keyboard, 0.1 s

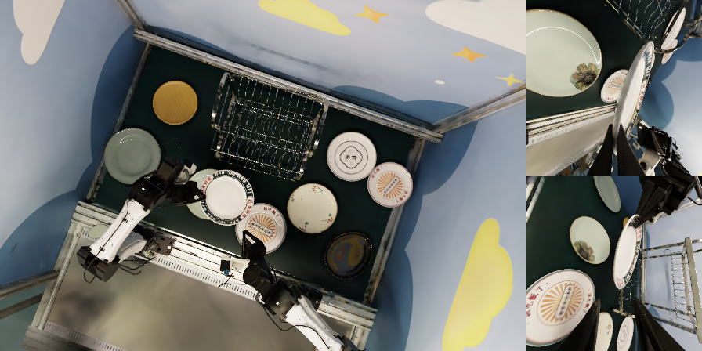R -61 1228 -121, -40 53 75, 11 -78 62, 45. L -212 1242 13, 64 75 -17, 77 -62 14, 6. Camera 1457, 0 100 7, 100 0 0

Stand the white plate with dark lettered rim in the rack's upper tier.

R> x1 L> d1 r1 x6
